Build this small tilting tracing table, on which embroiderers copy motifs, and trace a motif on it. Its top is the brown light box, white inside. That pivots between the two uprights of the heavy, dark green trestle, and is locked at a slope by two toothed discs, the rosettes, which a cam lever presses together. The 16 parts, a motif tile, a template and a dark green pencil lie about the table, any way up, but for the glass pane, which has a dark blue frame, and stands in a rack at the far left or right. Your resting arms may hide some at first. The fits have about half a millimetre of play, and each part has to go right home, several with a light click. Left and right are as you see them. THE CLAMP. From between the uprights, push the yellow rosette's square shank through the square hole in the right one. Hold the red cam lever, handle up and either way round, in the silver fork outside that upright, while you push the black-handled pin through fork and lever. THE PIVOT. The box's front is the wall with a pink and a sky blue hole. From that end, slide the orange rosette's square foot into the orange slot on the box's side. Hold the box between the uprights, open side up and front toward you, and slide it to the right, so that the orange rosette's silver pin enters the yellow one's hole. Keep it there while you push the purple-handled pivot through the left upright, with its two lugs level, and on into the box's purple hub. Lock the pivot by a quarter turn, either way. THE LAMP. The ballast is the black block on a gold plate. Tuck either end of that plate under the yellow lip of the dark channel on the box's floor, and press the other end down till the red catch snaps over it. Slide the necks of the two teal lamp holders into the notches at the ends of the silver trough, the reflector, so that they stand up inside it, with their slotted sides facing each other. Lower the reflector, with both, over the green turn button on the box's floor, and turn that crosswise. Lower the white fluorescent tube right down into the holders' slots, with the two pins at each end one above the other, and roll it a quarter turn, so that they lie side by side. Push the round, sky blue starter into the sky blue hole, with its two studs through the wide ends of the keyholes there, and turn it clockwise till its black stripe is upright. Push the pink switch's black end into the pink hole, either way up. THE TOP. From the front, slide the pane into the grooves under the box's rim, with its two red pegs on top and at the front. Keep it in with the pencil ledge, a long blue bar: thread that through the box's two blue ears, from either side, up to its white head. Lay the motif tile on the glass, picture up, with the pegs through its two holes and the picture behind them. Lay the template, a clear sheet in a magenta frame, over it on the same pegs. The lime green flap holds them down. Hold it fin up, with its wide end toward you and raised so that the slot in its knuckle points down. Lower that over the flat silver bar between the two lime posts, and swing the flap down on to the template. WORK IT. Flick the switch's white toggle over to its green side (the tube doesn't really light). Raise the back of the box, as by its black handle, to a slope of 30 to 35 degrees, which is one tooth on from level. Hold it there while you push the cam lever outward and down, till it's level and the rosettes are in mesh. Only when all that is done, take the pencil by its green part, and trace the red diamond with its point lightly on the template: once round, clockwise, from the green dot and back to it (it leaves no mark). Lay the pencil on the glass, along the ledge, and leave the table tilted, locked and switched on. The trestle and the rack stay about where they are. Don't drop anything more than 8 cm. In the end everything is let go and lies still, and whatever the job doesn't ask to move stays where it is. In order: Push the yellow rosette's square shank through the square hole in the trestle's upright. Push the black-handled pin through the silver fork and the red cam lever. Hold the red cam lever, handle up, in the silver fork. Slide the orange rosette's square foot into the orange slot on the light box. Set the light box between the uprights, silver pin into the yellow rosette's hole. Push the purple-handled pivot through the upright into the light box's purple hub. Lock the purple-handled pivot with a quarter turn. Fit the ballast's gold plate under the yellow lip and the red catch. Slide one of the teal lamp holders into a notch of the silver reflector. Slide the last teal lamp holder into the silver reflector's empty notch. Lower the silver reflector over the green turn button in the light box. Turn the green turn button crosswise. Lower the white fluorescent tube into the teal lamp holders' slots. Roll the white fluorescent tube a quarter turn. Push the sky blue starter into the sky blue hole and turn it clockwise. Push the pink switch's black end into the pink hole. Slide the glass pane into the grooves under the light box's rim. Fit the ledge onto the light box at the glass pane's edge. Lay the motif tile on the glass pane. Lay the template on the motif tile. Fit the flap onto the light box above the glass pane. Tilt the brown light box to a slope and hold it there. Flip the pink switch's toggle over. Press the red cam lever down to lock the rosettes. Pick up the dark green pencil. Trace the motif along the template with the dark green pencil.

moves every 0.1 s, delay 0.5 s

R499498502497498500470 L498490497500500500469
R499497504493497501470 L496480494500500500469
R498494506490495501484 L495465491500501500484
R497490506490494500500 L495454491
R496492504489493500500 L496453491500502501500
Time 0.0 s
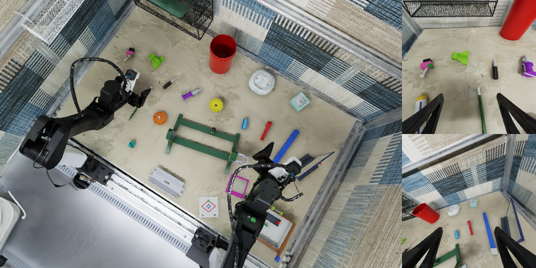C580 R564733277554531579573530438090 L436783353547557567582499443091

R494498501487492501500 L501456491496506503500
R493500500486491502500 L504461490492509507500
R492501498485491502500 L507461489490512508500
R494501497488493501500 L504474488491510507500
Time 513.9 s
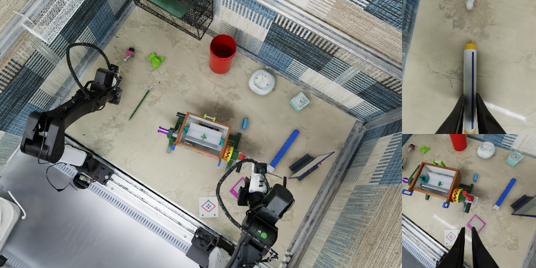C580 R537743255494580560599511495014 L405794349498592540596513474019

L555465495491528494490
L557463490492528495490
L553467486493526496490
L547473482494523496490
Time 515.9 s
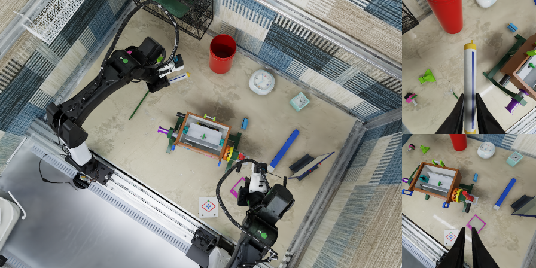C580 R537743255494580560599511495014 L469751341539592506536491407019

L527495466495516499490
L520495474496513499490
L521497469494514499490
L520498467493515499490
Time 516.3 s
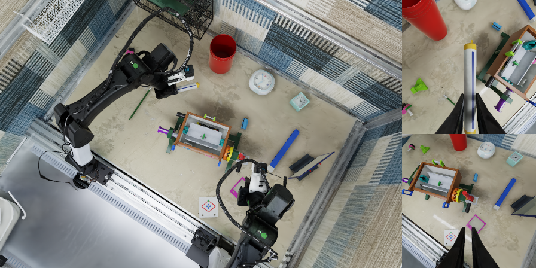C580 R537743255494580560599511495014 L477749333539592500525490404019

L522499465493516499490
L522503461491518499490
L522506457489520498490
L518505464489517498490
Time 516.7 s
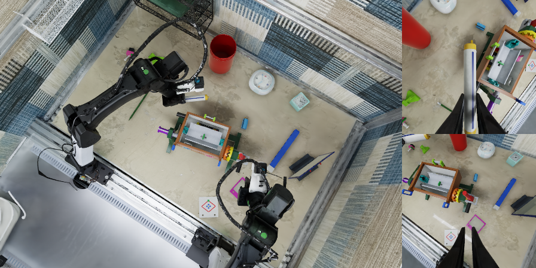C580 R537743255494580560599511495014 L484749324538592492512486402019

L515508466489516498490
L514508468489514498490
L513509470489513497490
L513508472490512497490
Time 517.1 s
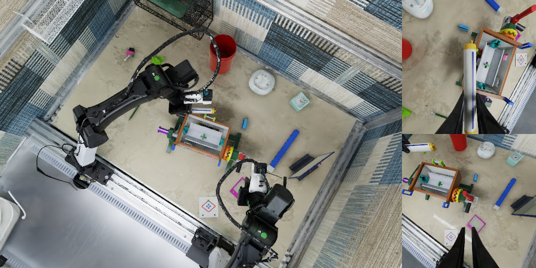C580 R537743255494580560599511495014 L490750314535592481497481402019

L510503481492509497490
L507505487494506497490
L505506491495504497490
L504508492496503498490
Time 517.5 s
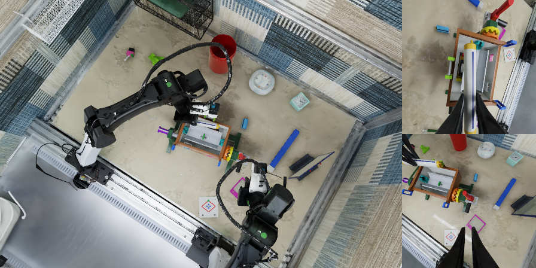C580 R537743255494580560599511495014 L495755303531589466481471406019

L505507493496503498490
L506503494497502496490
L506503494497502496490
L505505493497502497490
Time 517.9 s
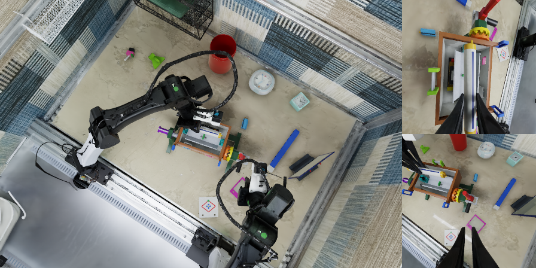C580 R537743255494580560599511495014 L496758299529587460475467409020

L506499494498502496490
L505497494498502496490
L505497494498502496490
L506497494498502496490
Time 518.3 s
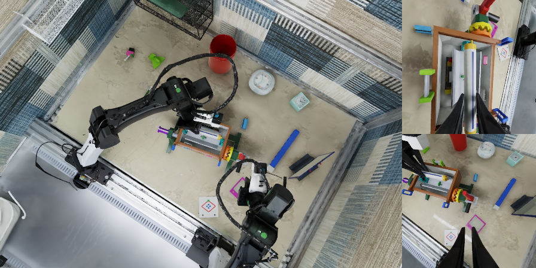C580 R537743255494580560599511495014 L496762299527587459475465410020

L505497494498502496490
L505497494497502496490
L506497494497502497490
L505497495498502497490
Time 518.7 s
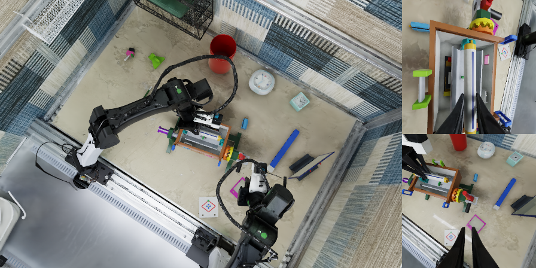C580 R537743255494580560599511495014 L496763299527587459475465410020

L504498496498502498490
hold
hold
L499501502
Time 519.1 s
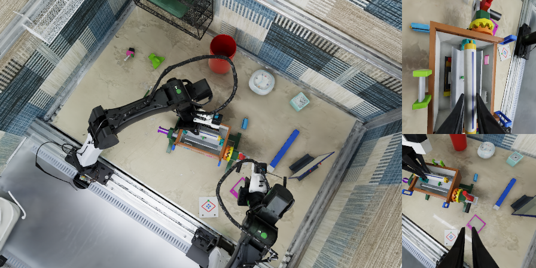C580 R537743255494580560599511495014 L497762298528587459474465410020

L499501502
hold
hold
hold
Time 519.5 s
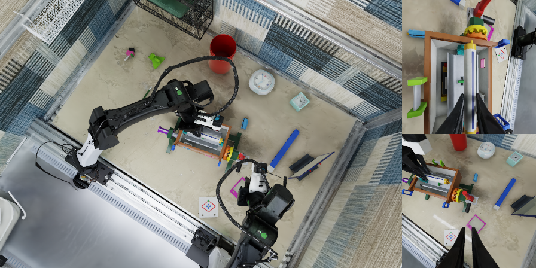C580 R537743255494580560599511495014 L498762296530585456471465411020

hold
hold
hold
hold
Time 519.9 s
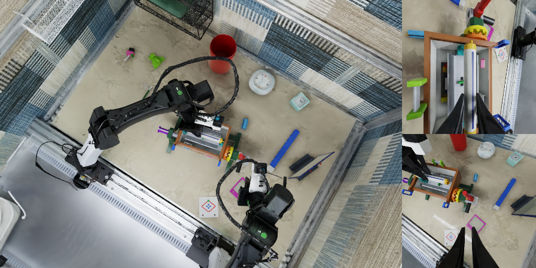C580 R537743255494580560599511495014 L498762296530585456470464411020

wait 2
L500502501
L500504501500500501490
L500506502
L499508502499500502490
L499506502
L499504502
L499502502
L499500502
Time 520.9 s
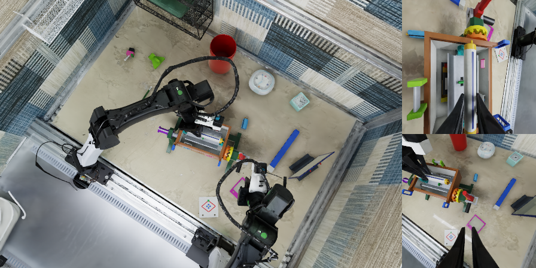C580 R537743255494580560599511495014 L498762296529585456470464411020

L499500502
L499500502
L499501502
hold
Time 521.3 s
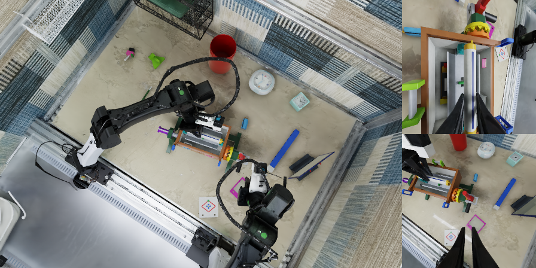C580 R537743255494580560599511495014 L498764296528585455471463412020

hold
hold
hold
hold
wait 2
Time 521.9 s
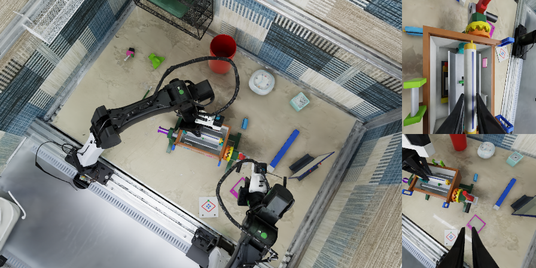C580 R537743255494580560599511495014 L498764297528585455471463412020

hold
L500501500
L500501500499500499490
L500503500
L500504500
L501502501
L502501500
L502503500
L502504500
L501506500
L501507500
L501507500
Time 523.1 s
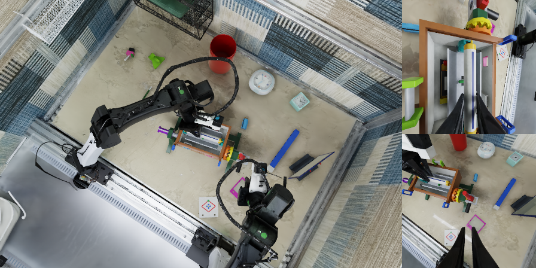C580 R537743255494580560599511495014 L497765297527584454471461412020

L501506500
L501505501
L501504501
L501504501503501501490
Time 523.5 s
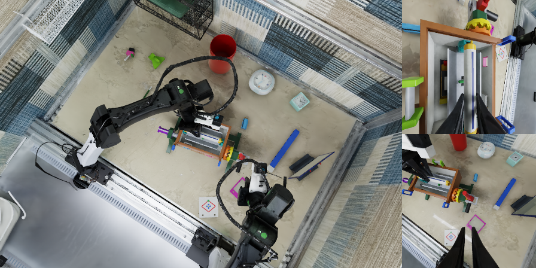C580 R537743255494580560599511495014 L497765297528584453471461413020

L501504501503501500490
L500503502503500500490
L500503503
L500502504
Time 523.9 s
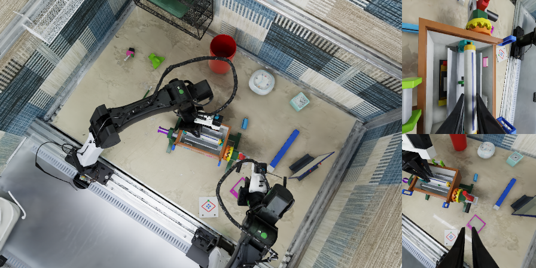C580 R537743255494580560599511495014 L497766297529583452472460413019

L500502503
L500502503
L500501503
L500501503
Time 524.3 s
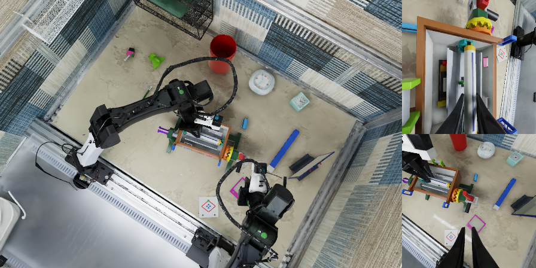C580 R537743255494580560599511495014 L497766296529583452471460413019

L500501502
L498499499
L498498498
L498498498
L498498499
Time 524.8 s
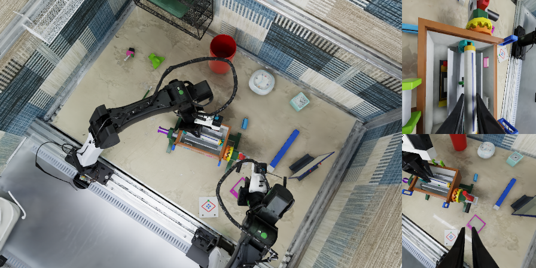C580 R538743255494580560599511495014 L498767297529584455471463412019

L498498498
L499498499
L500498499
L500498499
L501500499498500498490
L503502500497500496490
L503504500497500495490
L502504500498500495490
L502502500499500495490
L501503500500500495490
L500504500501500496490
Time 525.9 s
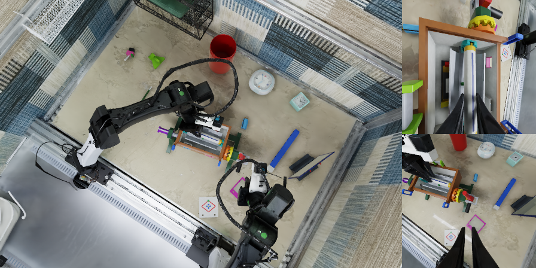C580 R538743255494580560599511495014 L498768297529584455471463412019

L499505500
L500503500
L500502500
L499502500
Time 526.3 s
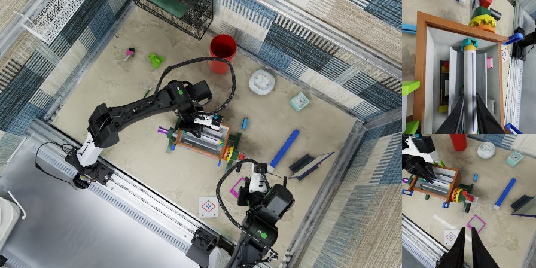C580 R538743255494580560599511495014 L498769297532581451470460414019

L499502500
L499502499
L499502500
hold
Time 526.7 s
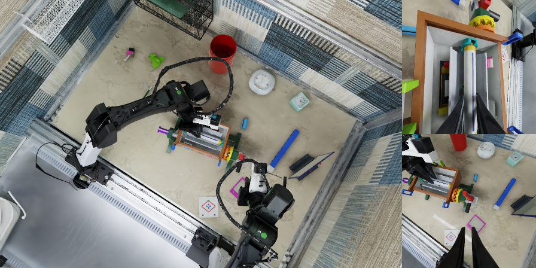C580 R538743255494580560599511495014 L498770297535579450469460414019

hold
hold
hold
hold
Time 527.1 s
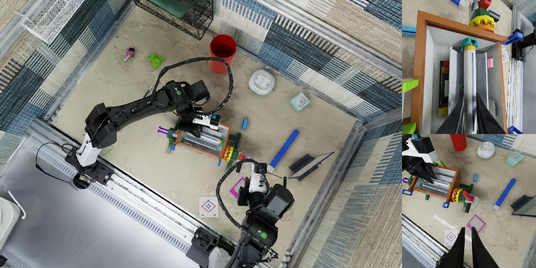C580 R538743255494580560599511495014 L498770297535579450469460414020

hold
hold
L501501502503499499490
L503501503506499497490
L503501503508499497490
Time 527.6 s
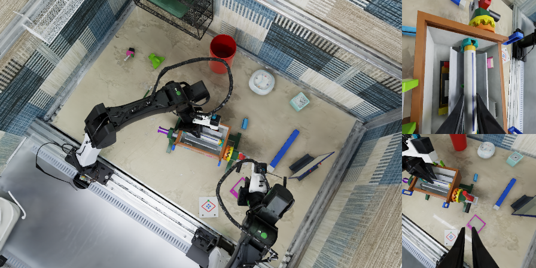C580 R538743255494580560599511495014 L498770297535580451469461414020

L503501504509499497490
L503501503508499497490
L503501504508499497490
L503501503508499497490
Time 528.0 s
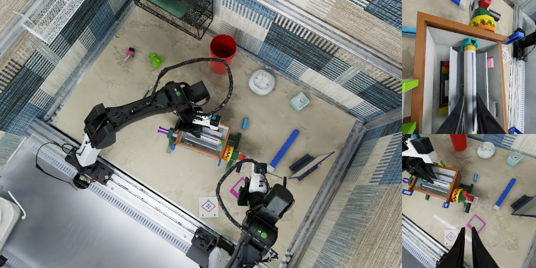C580 R538743255494580560599511495014 L498770297536581453468463413020

L503501503508499497490
L503501503508499496490
L502501503508499496490
L503500503508499497490
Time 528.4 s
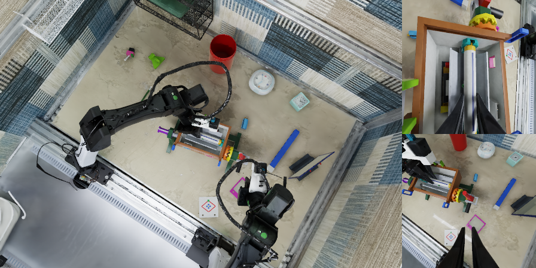C580 R538743255494580560599511495014 L498770297538583459467471410020

L503500503508499497490
L503500502507499497490
L503501502508499496490
L503500502508499496490
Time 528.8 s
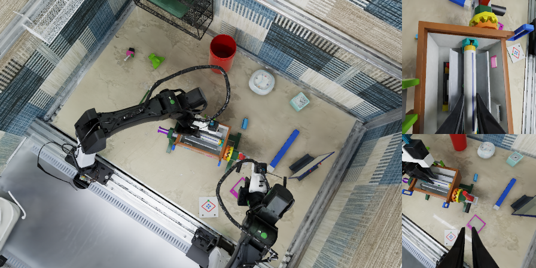C580 R538743255494580560599511495014 L498770297541585468466481408020

L503500503508499496490
L503500503507499497490
L503500502507499497490
L503500502507499497490
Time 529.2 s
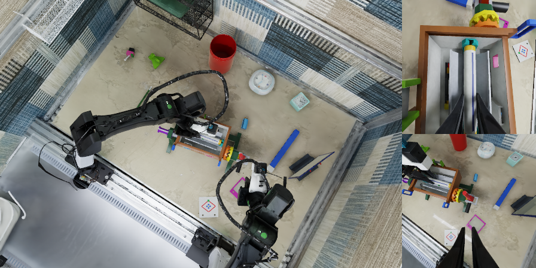C580 R538743255494580560599511495014 L498770297543586474465489407020

L502500502508499496490
L502500503508499496490
L503500503507499496490
L503499503507499497490
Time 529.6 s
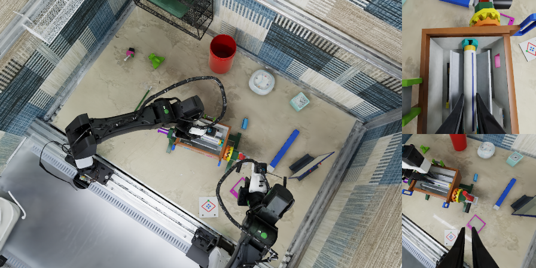C580 R538743255494580560599511495014 L498770297546587482465498406020

L503499503507500497490
L502499503508500496490
L502499503508499496490
L503499502508499496490
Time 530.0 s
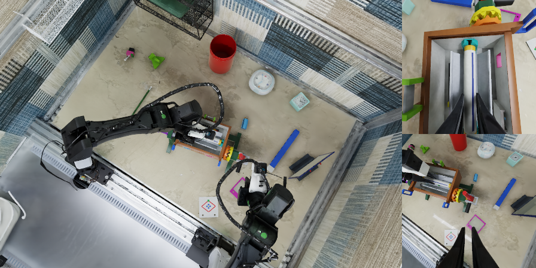C580 R538743255494580560599511495014 L498770297549586489466508406020

L503499502508500496490
L503499503508500496490
L502499502508500496490
L501500501506500497490
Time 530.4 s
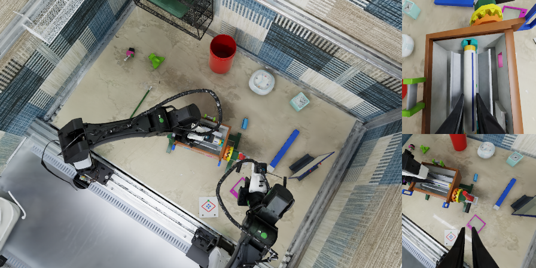C580 R538743255494580560599511495014 L498770297551586496466516407020

L500501499505500498490
L500501499503501499490
hold
hold
